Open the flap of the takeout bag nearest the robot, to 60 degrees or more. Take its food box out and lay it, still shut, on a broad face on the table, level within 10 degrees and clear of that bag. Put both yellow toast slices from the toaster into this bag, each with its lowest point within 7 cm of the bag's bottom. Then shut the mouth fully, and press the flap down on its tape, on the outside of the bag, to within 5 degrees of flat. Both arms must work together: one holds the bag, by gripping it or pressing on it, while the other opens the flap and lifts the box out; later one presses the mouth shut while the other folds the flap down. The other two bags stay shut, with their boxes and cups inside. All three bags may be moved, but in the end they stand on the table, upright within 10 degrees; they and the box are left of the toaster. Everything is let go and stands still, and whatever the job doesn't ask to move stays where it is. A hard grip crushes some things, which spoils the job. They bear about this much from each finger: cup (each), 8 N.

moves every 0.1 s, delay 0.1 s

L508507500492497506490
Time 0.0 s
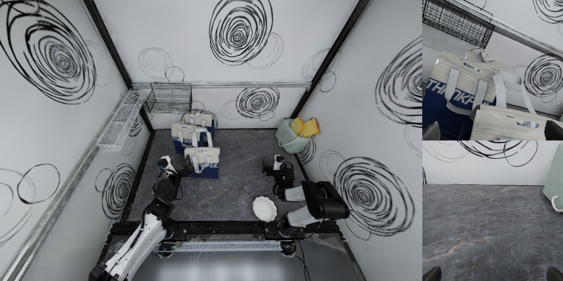C551 R599697370496525597600501504092 L464649349512491599590459486092

L516514501484493511490
L521518501478490516483
L516522503475486520488
L509527502474482522483
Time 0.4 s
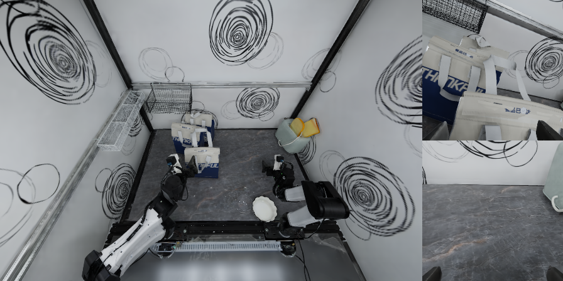C551 R599697370496525597600501504092 L475652349511509599594468492072

L506529500473481522489
L506529498473481522484
L504528497474481522489
L496522495482485517494
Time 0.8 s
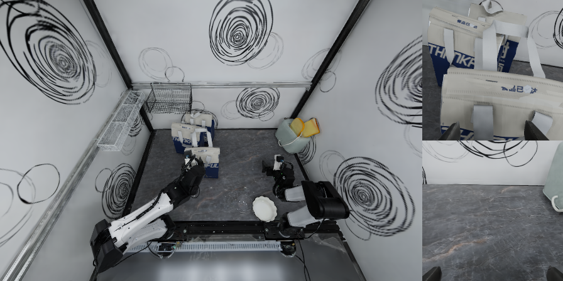C551 R599697370496525597600501504092 L484660351494537593599489511051

L486514492490489511500
L481506491496493506500
L486499495499495504500
L490496497500496503500
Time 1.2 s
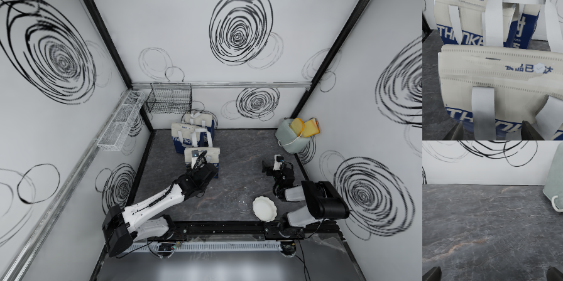C551 R599697370496525597600501504092 L483664349485545588599499517051

L492495498501497502500
L494494499502497501500
L496495500
L498496501
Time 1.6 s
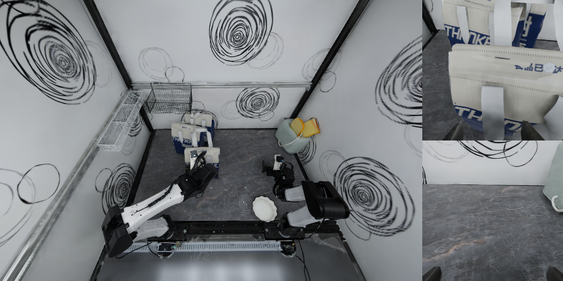C551 R599697370496525597600501504092 L481664349482544588598501520051

L500498501
hold
hold
hold
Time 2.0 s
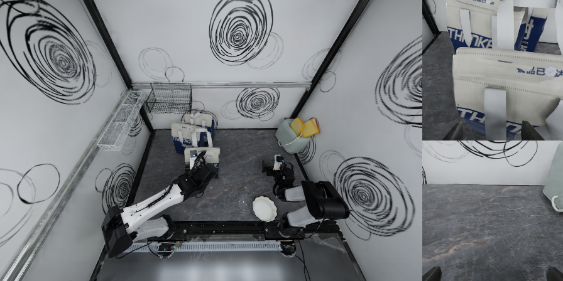C551 R599697370496525597600501504092 L480663349481544588598501521051

L499504510
L497508520
L496512528499501500493
L498518531498502501493
L503519522497505502500
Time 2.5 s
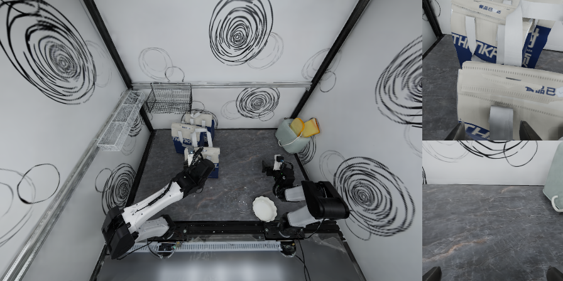C551 R599697370496525597600501504092 L477662354478542588597498525046

L507516512497505501500
L508512505498505501500
L506511503498504501500
L505512503497504501468
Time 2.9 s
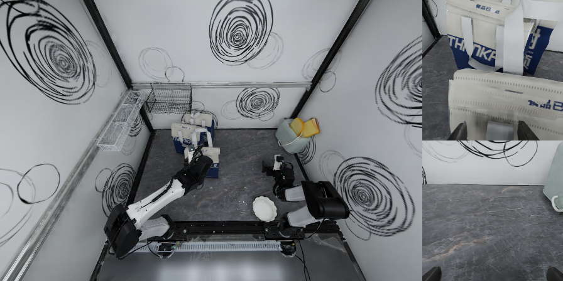C551 R599697370496525597600501504092 L478663358479542588597498523045

L504514503497504501468
L503513502497503501483
L502512501497502501490
L501512500496502501490
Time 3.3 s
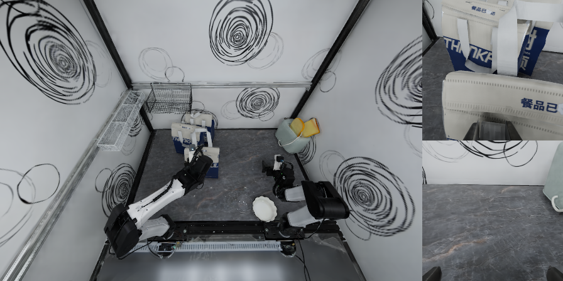C551 R599697370496525597600501504092 L478664359481541589598498522023

L501513500496501501490
L502500497505502501490
L503488493513503501490
L509482490515507500490
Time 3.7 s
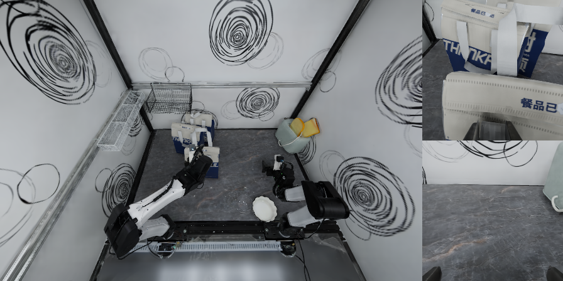C551 R599697370496525597600501504092 L478664359481538590598498521023

L515476491515511499490
R490482493501496495500 L526474493512517498490
R479463485502492490500 L533474493510522497490
R471446479504489485500 L539474493508525496490
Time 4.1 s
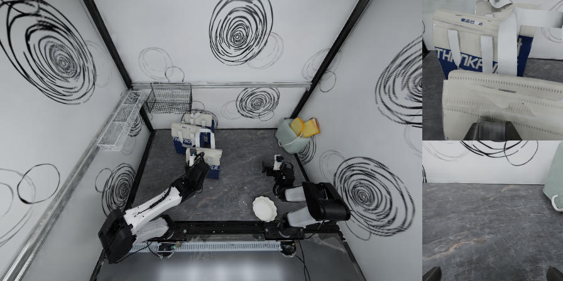C551 R598694369495524597600499505092 L482663357492530595600498509023

R468447476502488483500 L540474494507526495490
R471461477496489481500 L543474494507526495490
R473469478493491480500 L544475494506527495490
R473474477492491479500 L545475495506527495490
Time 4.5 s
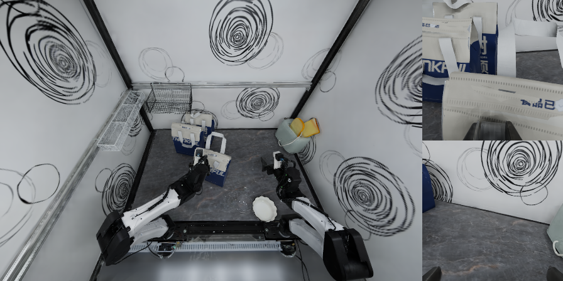C551 R586670362484513598597483518092 L492663355515531594599498485023

R473477476493491479500 L546476496506528494490
R471482474495491479495 L545477498505526494490
R470485472497491479495 L544478499505525494490
R467490469498492479488 L536480500505520494490
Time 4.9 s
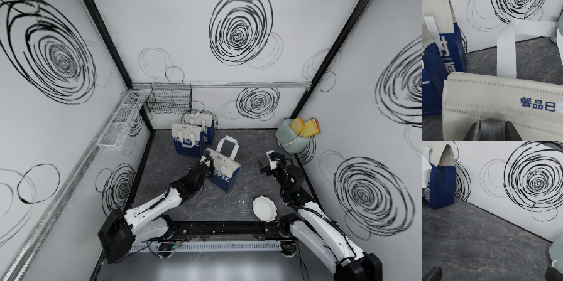C551 R574659354473518595589466531089 L504664354538532587592497461023

R467492469500493479490 L532484499505516495490
R466495468502494480485 L524491499504511495490
R469498469504495480490 L518498499503508496490
R470498470505496481486 L514502499502506498490
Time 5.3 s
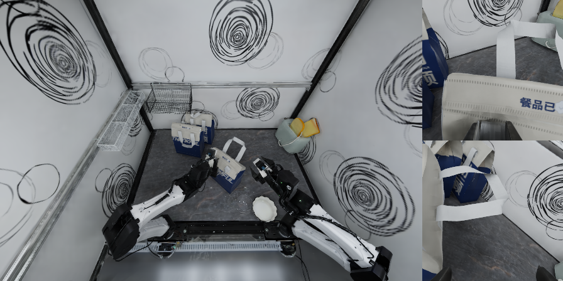C551 R556658341460525588571448547070 L511664355549530582586496450023

R471496472506497482490 L511507499501504499490
R471492474507497483485 L510509499499503500490
R470494475507497483490 L509512499498503501490
R484493486506501488495 L507512498497503501490
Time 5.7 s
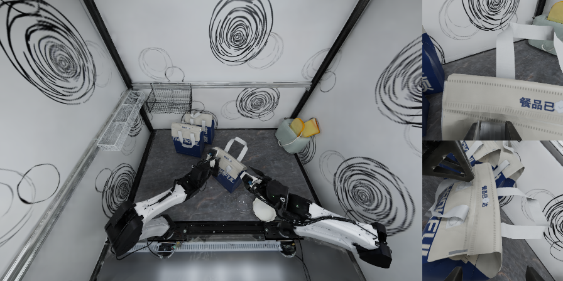C551 R542659329453529584553434553051 L513664356551527582585496448023

R498491496505504494500 L506512497497502501490
R507490504504506499500 L505512495496502501490
R508487505503505502500 L505512495496502501490
R506487503503503502500 L504512495496502501490
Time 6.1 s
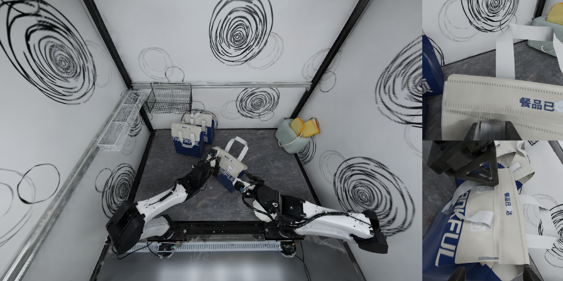C551 R539661327456531584548429551051 L513664356551526582585497448023

R504487502502503502500 L504512496496502501490
R503488502502502502500 L503512496496502502490
R502492501 L503512496496502502490
L503512496496502502490
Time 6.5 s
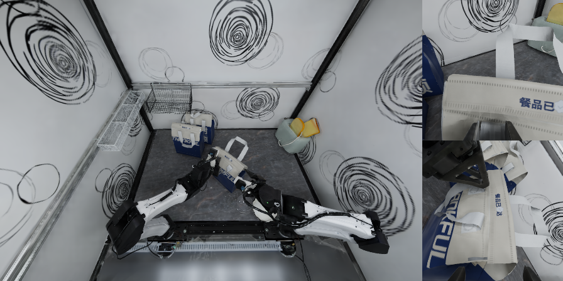C551 R540658328457528586550428548051 L513664356551526582585497448023

L503512496496502502490
L503512495496502502490
R499502500 L504512495496502502490
L504512495496502502490
L502512496496502501490
L502512496496502502490
L502512496496502502490
L503512496496502502490
L503512496496502502490
L503512496496502502490
R499501507500500502500 L502512496496502502490
R499500513500500504500 L502512496496502502490
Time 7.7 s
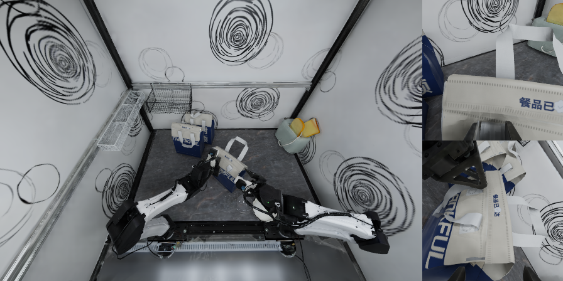C551 R541658329458528586550428548051 L513664356551526582585497448023

R494501519500500504500 L503512496496502502490
R486504521500498503500 L503512496496502502490
R481507521500496502500 L503512496496502502490
R480506522500496503500 L502512496496502502490
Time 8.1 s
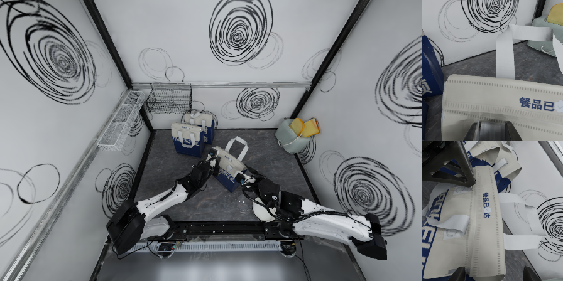C551 R540660336461529587553429547051 L513664356551526582585497448023

R484501513501495503500 L502512496496502502490
R492498507501497503500 L502512496495502502490
R496497502 L502512495495502502490
R497498501 L503512495496502502490
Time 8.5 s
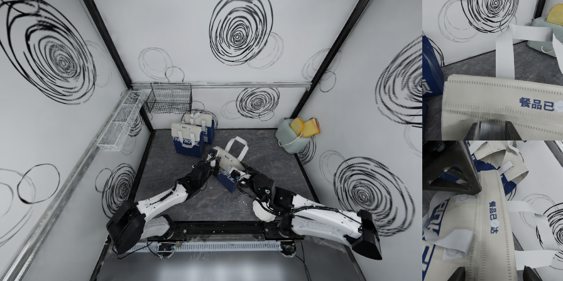C551 R537661340458529586552430549051 L513664356551526582585497448023

R497498502501499501469 L503512495496502502490
R497498502501499502469 L502512496495502502490
R498499502501500501483 L502511496496502502490
R498502500500499500488 L502512495495502502490
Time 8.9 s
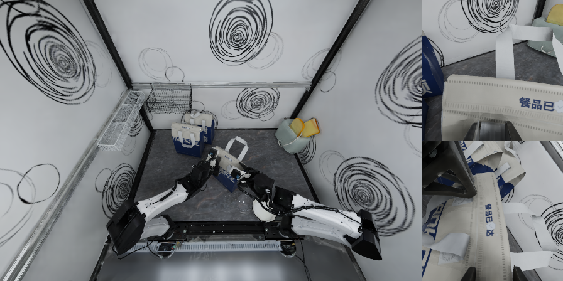C551 R537660340458527587554431548033 L513664356551525582585497448023

R498502500500499499488 L502512495495502502490
R497502500500499499488 L502512496495502502490
R497502500 L502511496495502502490
R497502500 L502511495496502502490
R498502500 L502511496496502502490
R498502500 L502511496496502502490
R497501500495499505490 L502511495496502502490
R497499500490499511490 L502511495496502502490
R497498500484499517490 L502511496496502502490
R497497499479499523490 L502511495496502502490
R497496497473500530490 L503512495496502502490
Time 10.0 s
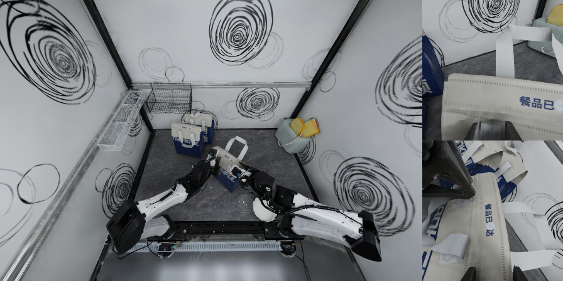C551 R537659341456530585557437552033 L513664356551525582586496448023

R496496496469500535490 L503512494496502503490
R495495495466500539490 L503512494495502503490
R495495495464500541490 L503513494495502503490
R495495495463500541490 L503512494496502503490
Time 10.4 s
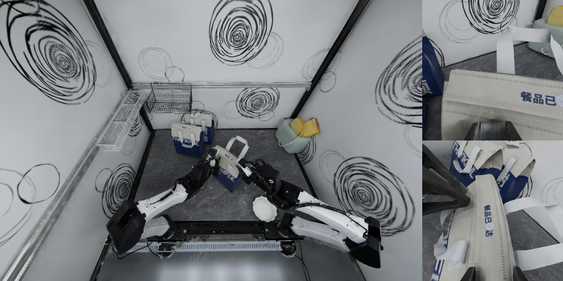C551 R537657341447536577571468563032 L513664357551525582586496448023

R497496496463500539490 L503511494496502502490
R498497498463500538490 L503511495496502502490
R499498498464500537490 L503512494495502503490
R500499499464500536490 L503512494496502503490
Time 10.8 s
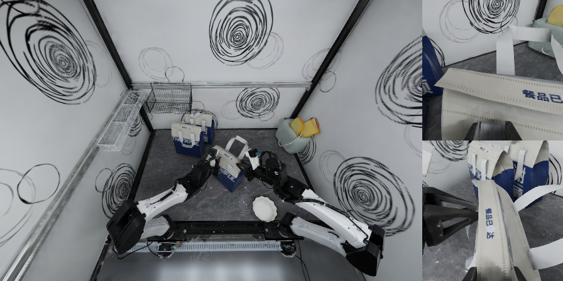C551 R538654342431535564572524565031 L513664357551525582586496448023

R500499499464500535490 L503512494496502502490
R500500499465500535490 L503511495496502502490
R500501500466499535490 L502512495495502502490
R501501501466499535490 L502511495496502502490
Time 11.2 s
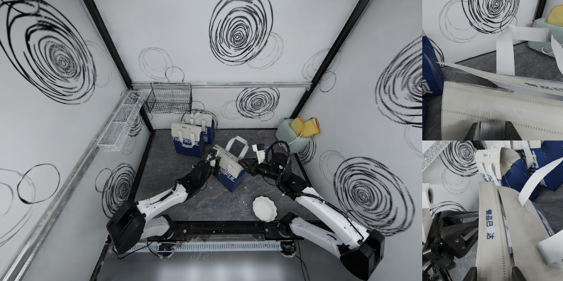C551 R539653343422530555560562551031 L513664356551525582585496448023

R502502501467499535490 L502511495496502502490
R501503500467498535490 L502510495496502502490
R501504500468498534490 L502511495496502502490
R500502500477498524514 L502510495496502502490
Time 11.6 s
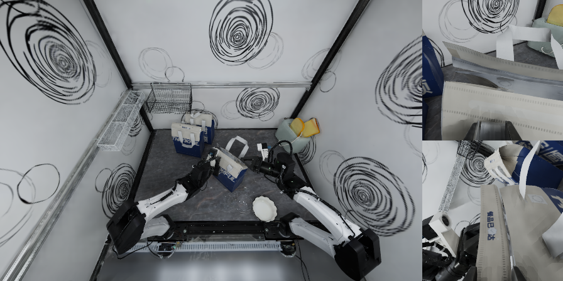C551 R540652344414516548528594521031 L513664356551525582585496448023

R499498499487498514514 L502510496496502502490
R513494491494499506517 L502510496496502502490
R527490481496499503507 L502510496496502502490
R528489476507495486507 L502510495496502502490
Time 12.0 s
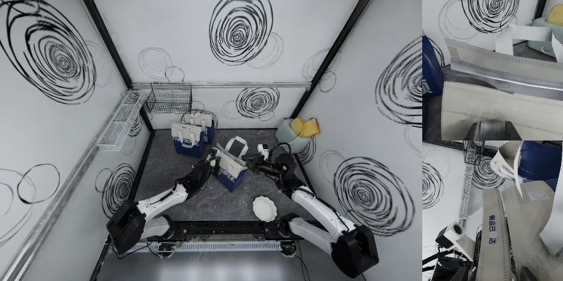C551 R545650345413510549518598513050 L513664356551525582585496448023

R519491473516490469500 L502510495496502502490
R505494474522487454506 L497506493501501498490
R501499474525486446500 L492502491505500494490
R500512475525487442506 L487501488509500491490
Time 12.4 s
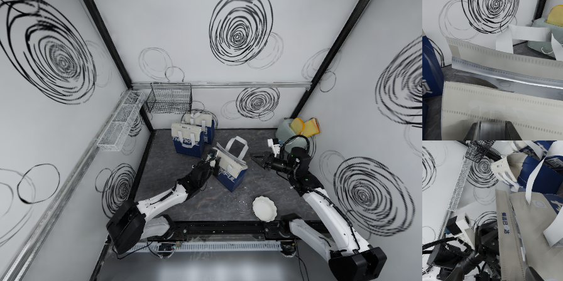C551 R549640341415522548541585534056 L513664356551523582585496448023

R503520478525490439500 L486500487510500490490
R505524485527492437505 L485501487510500489490
R507522491529493437500 L485501487510500489490
R508522501518496446500 L485502487510500488490
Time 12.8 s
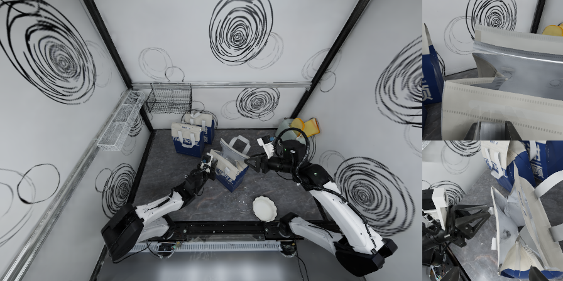C551 R544639336428551547568539562062 L508664351553508584585492447023

R509521509506499456500 L485502487510500488490
R504524517495502465500 L490501492507500492490
R498525518488502471500 L494496496505500494490
R490527515484501475500 L498495500502500497490
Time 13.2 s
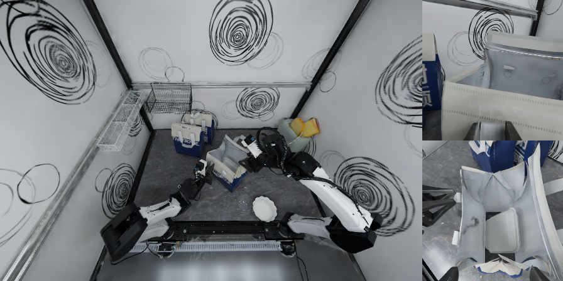C551 R539644342453574547574504567063 L504665347553494584584488446023

R486525513482501478500 L499496500
R495518503487501484500 L499498501
R504511493491501490500
R512505485495501493500
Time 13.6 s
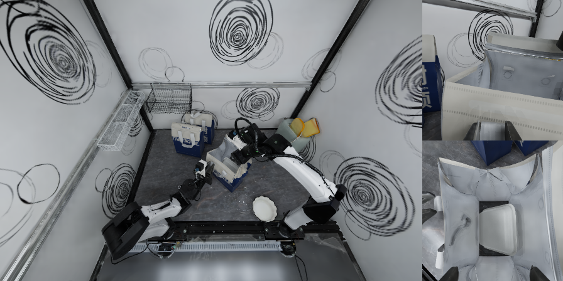C551 R533651348466587536574501567063 L504665347553494584583488446023

R510498486497500496500
R508496489498500497500
R507495490
R505497492
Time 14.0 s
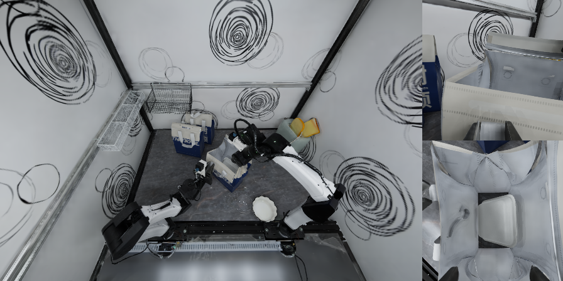C551 R535651347468588535574501567063 L504665347553494584583488446023

R504498494
R503498496
R502497498
R501497499
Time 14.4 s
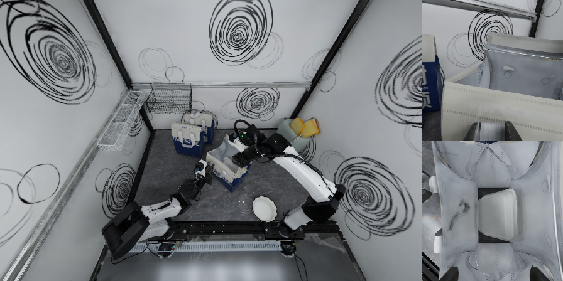C551 R536651345470589533574500567063 L504665347554494584583488446023

R500498500
hold
R499501501
R499501501
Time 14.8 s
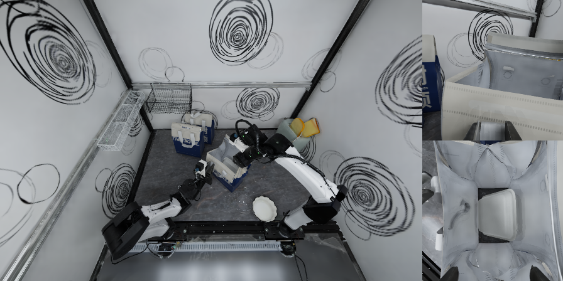C551 R536650345469589534574500567063 L504665347554494584583488446023

R499501501
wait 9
R495522507496501492500
R491543513492501483500
R491561518489502475500 L498500501
R496569519487502471500
R509563516489503473500
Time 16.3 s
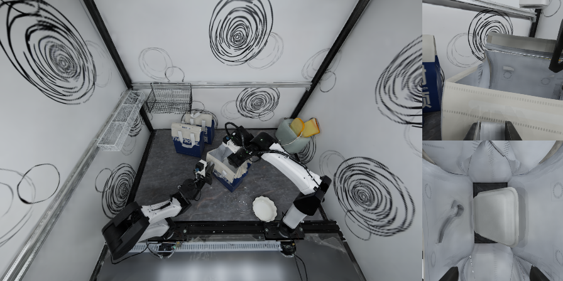C551 R532663349482594527574495567063 L504665347554494584583488446023

R517554514492503477500
R521546512493503483500
R523546511492502487500 L499501501
R518544507493501491500 L499501501
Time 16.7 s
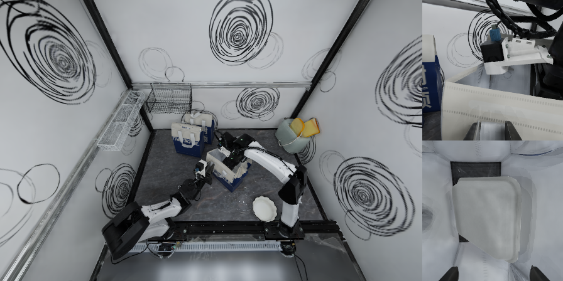C551 R534680353502598518573486566063 L504665347554494584583488446023

R513542505495501493500 L499500502
R506537501497499495500 L498500502
R503533501498499497500 L498499501
R503524501498499497500 L499499501
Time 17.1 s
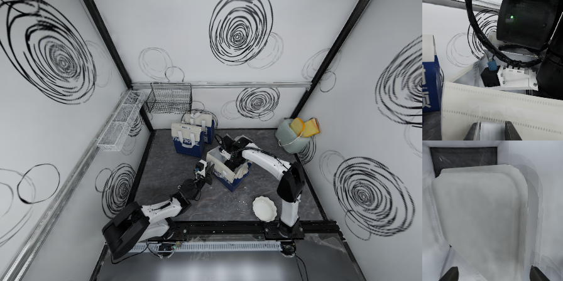C551 R537690355506599515574486565063 L504665347554494584583488446023

R504515501498499497500
R504510500498499497500
R505509499497499496500
R506510498497499496460
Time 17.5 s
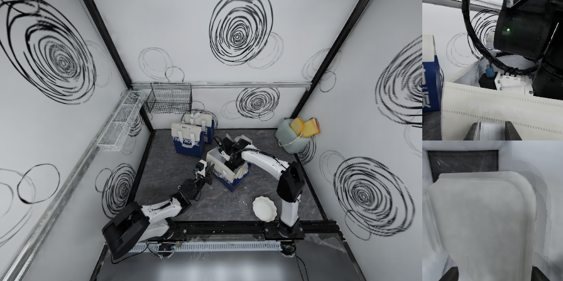C551 R536692355505599517574486565063 L504665347554494584583488446023

R507511498497499496460
R504511496496499497471
R500512492495499499482
R500512492495499499482
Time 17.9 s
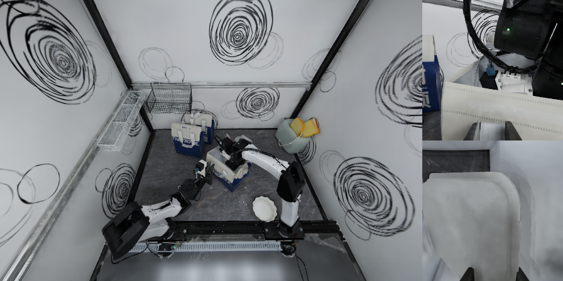C551 R538692357507598519574482565034 L504665347554494584583488446023

R500512492495500499482
R497499489500500493490
R494486486505500488490
R491481485509500484490
R493481487512500481483
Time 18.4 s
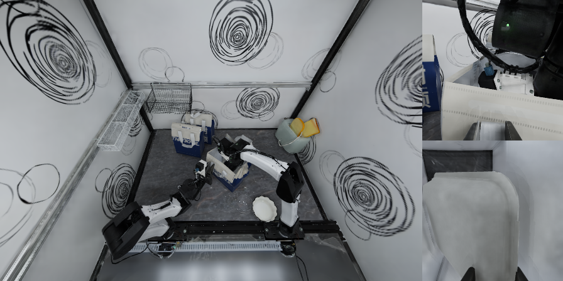C551 R536690355511597521573478565032 L504665347554494584583488446023

R500488493509501485486
R505493499506502490487
R505496500503502495488
R502497500502501497489
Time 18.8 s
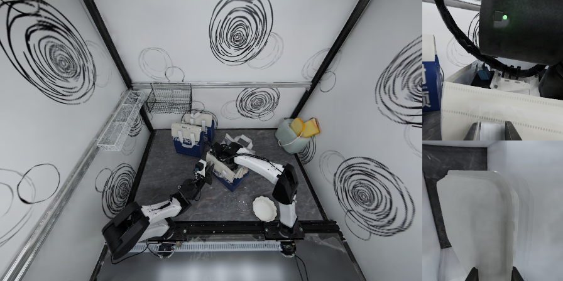C551 R534686352523593529569464563027 L504665347554494584583487446023

R502497500501501497489
R501497500501501497490
R501498500
hold
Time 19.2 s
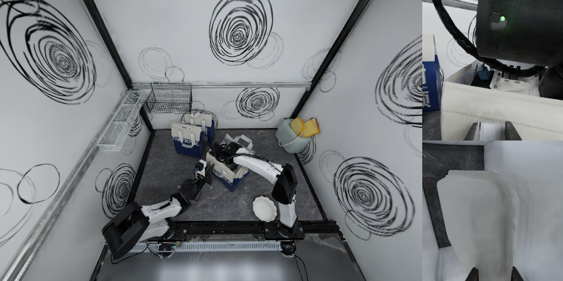C551 R535686352525592529568462562027 L504665347554494584583487446023

hold
hold
hold
hold
